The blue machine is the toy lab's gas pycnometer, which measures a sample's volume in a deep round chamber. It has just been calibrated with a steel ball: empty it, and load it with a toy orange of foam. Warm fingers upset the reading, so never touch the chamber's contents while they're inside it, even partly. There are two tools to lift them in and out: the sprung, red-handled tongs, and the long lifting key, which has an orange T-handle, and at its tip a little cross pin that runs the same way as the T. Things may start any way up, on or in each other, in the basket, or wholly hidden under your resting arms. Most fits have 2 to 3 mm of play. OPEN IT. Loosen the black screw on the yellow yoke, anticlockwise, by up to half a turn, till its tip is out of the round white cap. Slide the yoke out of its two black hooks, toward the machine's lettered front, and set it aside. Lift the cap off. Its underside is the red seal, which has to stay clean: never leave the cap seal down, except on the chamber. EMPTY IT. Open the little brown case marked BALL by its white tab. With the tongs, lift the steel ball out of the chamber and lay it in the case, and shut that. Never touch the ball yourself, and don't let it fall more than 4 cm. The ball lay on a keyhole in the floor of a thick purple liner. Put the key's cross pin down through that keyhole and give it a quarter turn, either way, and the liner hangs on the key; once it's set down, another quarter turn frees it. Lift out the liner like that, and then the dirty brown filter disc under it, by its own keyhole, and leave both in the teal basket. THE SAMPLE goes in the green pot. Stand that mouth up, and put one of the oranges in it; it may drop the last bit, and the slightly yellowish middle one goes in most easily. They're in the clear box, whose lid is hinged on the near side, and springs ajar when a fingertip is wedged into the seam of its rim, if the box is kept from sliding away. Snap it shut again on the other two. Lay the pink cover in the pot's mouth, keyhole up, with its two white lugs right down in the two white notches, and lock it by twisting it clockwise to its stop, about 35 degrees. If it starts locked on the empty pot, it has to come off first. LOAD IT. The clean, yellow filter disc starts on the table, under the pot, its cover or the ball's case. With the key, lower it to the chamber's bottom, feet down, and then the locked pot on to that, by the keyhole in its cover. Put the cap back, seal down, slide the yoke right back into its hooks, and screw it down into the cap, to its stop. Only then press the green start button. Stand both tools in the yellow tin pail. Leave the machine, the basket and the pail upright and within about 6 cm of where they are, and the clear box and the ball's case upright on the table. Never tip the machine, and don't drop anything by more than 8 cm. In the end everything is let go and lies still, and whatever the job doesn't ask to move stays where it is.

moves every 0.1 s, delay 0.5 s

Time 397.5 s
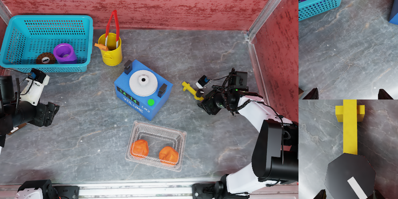C567 R568708340465587536571500570046 L429662315519582553594500466062

R500500500500500500486
R500496497499500500490
R499493494497500500490
R499482494
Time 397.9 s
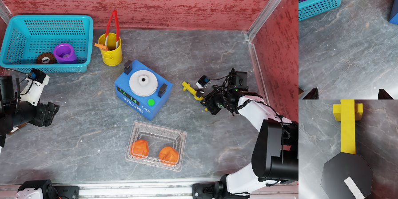C567 R568708340465587536572500570014 L429662315519582553594500466062

R499472495
R500467499501500500490
R500464505505499500490
R500470507506499500490
R500476507505499500490
R500482505504499500490
R500483504505499500490
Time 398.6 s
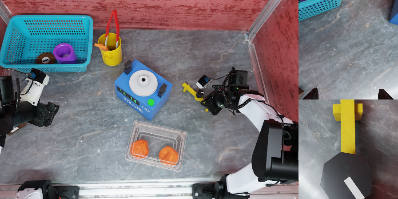C567 R568705338465588532572503569014 L429662315519582553594500466062

R500483506505499500490
R500482507506499500490
R500484506505499500490
R500488505504499500490
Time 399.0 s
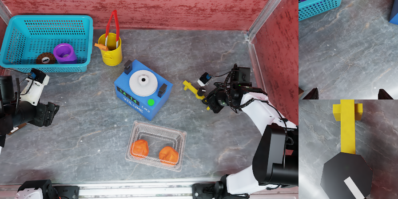C567 R568703338466588532572503569014 L429662315519582553594500466062

R500495502
hold
hold
hold
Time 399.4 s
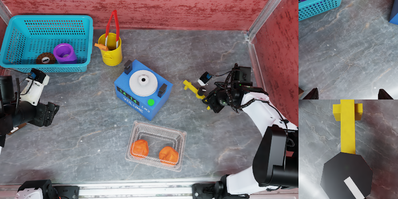C567 R568700339466587534572501570014 L429662315519582553594500466062

hold
hold
hold
hold
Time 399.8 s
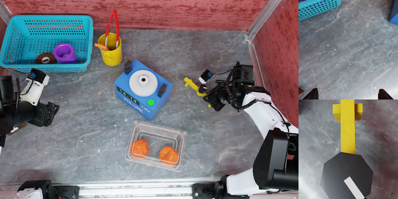C567 R568698340466587536571499570014 L429662315519582553594500466062

hold
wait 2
R496494494497501501490
R493486489494501501490
R487466488493501500490
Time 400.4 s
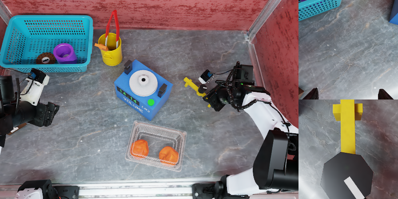C567 R568698340465587536571499570014 L429662315519582553594500466062

R481447492495500499490
R474435496
R473436496498501497490
R470444494496503496490
R468451494496503495490
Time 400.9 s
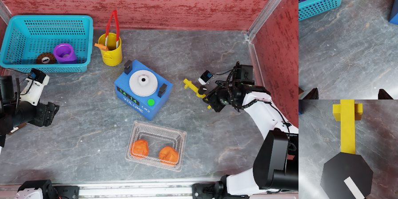C567 R566694338464588531570503571014 L429662315519582553594500466062

R462456495497504495490
R458461496498504495490
R460473497497504495490
R464483499497504496490
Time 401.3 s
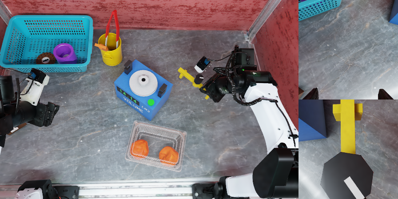C567 R556674340463587533567500574014 L429662315519582553594500466062

R469490500497504495490
R481497502498505495490
R478496501500504496490
R474497500501504497490
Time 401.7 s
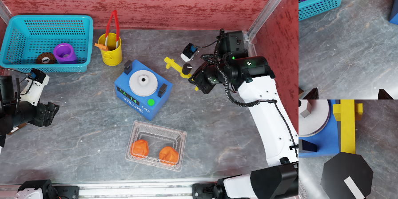C567 R539656339462586535564497577014 L429662315519582553594500466062

R465495500502502497490
R474497503502503498490
R475506503502503498490
R474514502502504498490
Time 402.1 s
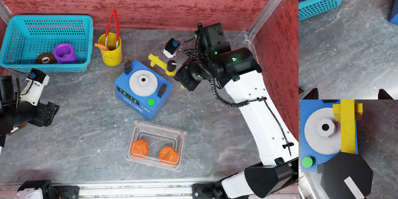C567 R528652337463587533563497578014 L429662315519582553594500466062

R468518501503503498490
R466528500503502498490
R472532503502503498490
R480532507503505498490
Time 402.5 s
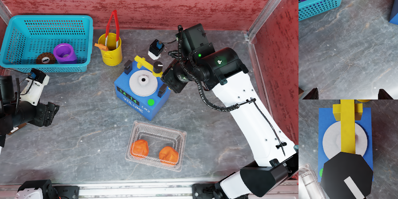C567 R518651334462586533560496580014 L429662315519582553594500466062

R484525510504505499490
R490522513505505499490
R494519514504505500490
R498518515504505499490
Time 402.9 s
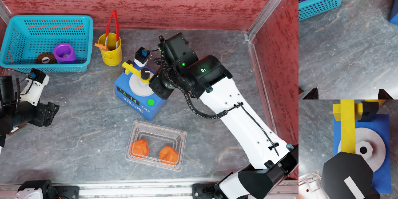C567 R508656330461587531557497582014 L429662315519582553594500466062

R499516514504505499490
R500515514504504499490
R500512513503504499490
R502512513503504498490
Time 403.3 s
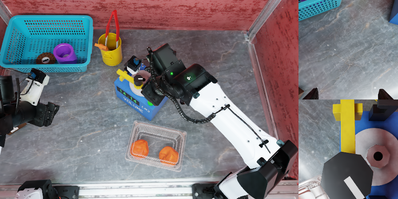C567 R505663329461587531557496582014 L429662315519582553594500466062

R503512513503504498490
R504515512502504498490
R504514511502504497490
R503511511502504498490
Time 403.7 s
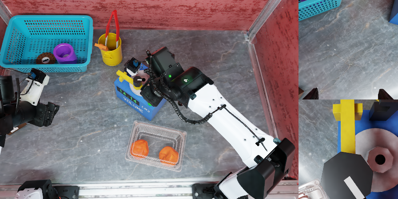C567 R504666330461586532558496582014 L429662315519582553594500466062

R503508512503504498490
R503508511503504498490
R504509511502504498490
R504509510502504497490
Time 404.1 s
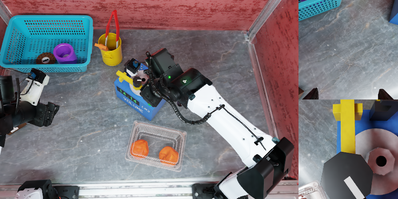C567 R504667330461586532558496582014 L429662315519582553594500466062

R503507509502504498490
R503505507501503498490
R502502504
R501500502
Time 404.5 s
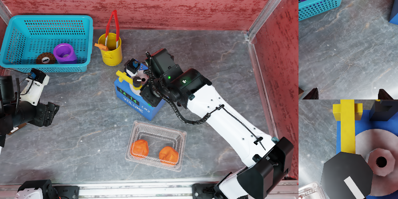C567 R504667331460586532558496582014 L429662315519582553594500466062

hold
R499498500
R499498500
R499498500
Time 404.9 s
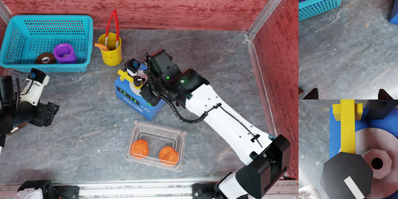C567 R505670333464586535560493580014 L429662315519582553594500466062

R499498500
R499498500
R499498500
R499498500
R499498500
R500498501
R501498501
R502499503
R504499505500499500490
R505500506
R505500506
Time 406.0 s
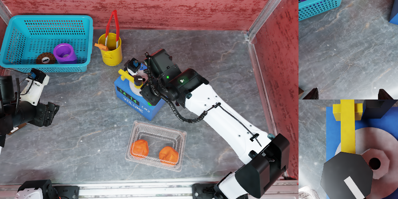C567 R505670333464586535560493579014 L429662315519582553594500466062

R504501504
R503501504
R503501503
R503500503
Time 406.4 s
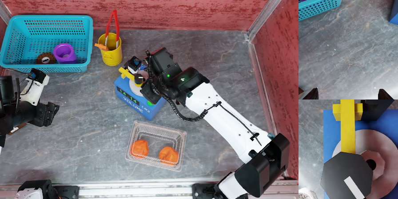C567 R506669335464586536562493578014 L429662315519582553594500466062

R503500502
R503500502
R502500502
R502501502
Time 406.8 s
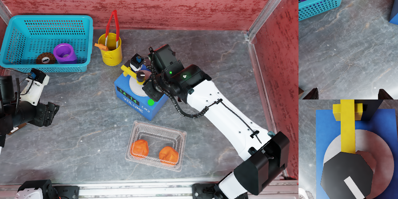C567 R507669337463586535561493579014 L429662315519582553594500466062

R502501502
R502501502
R502502503
R502503503
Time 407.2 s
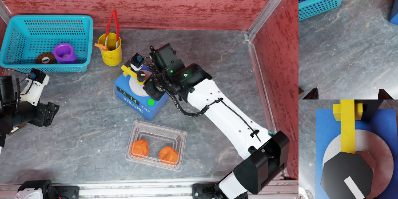C567 R507669337463586535560494580014 L429662315519582553594500466062

R502504503
R502505503
R503506503
R503507504
R503509504
R503510504
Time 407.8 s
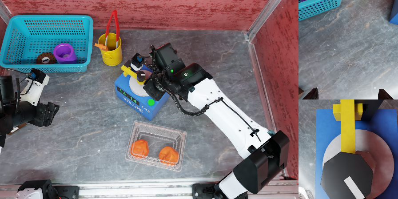C567 R507669337462586534560495580014 L429662315519582553594500466062

R504510504
R504511505
R504510504
R504509504
R504509505
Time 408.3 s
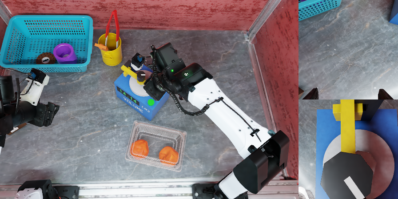C567 R507669337462586534560495580014 L429662315519582553594500466062

R504508505
R503506504
R500503500
R499503498
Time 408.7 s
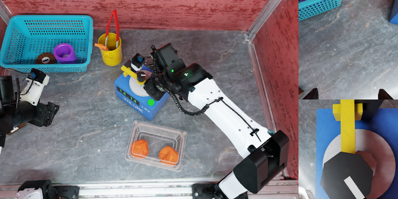C567 R507670337461586533560496580014 L429662315519582553594500466062

R499503498
R499503498
R499502498
R500503498
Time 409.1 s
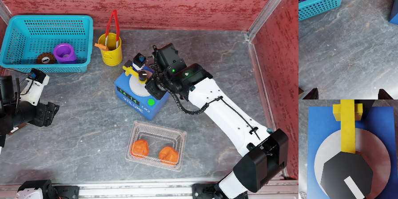C567 R509671339462586535560494580014 L429662315519582553594500466062

R500502499
R500502499
R500502499
R501502499
R501502500
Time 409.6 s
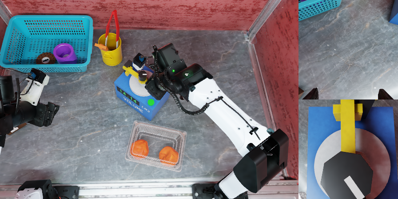C567 R509671339462586535560494580014 L429662315519582553594500466062

R501501500
R502500501
R503499502500500500490
R504499504499500501490
R504498504
R504498505
R504498506
R504498506
R504498506
R504498506
R504498506
R502498504
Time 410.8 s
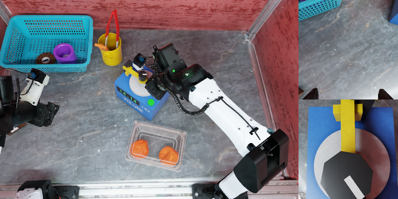C567 R509671339462586535560494580014 L429662315519582553594500466062

R499498500
R497498498
R497498497
R497498497499500501514
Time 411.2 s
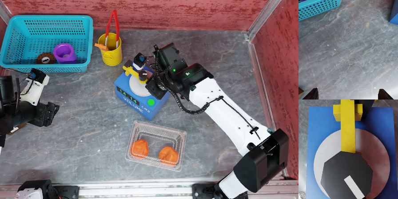C567 R509671340461586534559495580014 L429662315519582553594500466062

R497498497499500501510
R497498497499500501509
R496496495
R496494495
R497494495
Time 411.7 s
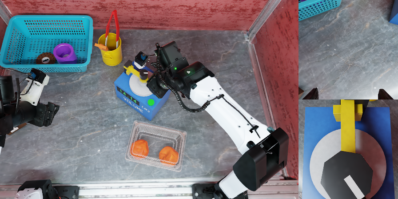C567 R510671340461586534560495580014 L429662315519582553594500466062

R498493494
R499492494498500500500
R501485492497500500500
R503479490496500499500
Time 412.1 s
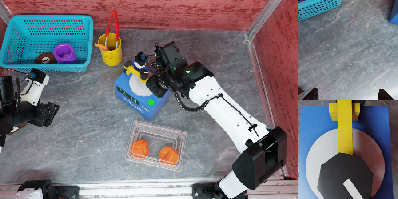C567 R510672341462586535560494580024 L429662315519582553594500466062

R503470491497500500500
R504465492497501500500
R502468496499501501500
R500474499500500501500
R500490497
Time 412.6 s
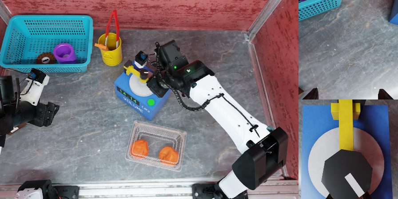C567 R510669340463586534560494580024 L429662315519582553594500466062

R501500497496500499500
R501505497496500499500
R500505497497500500500
R500503498
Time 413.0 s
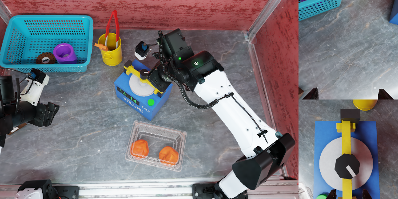C567 R510655341461584537560493580024 L429662315519582553594500466062

R500502498
R500502498
R500502498
R500502499
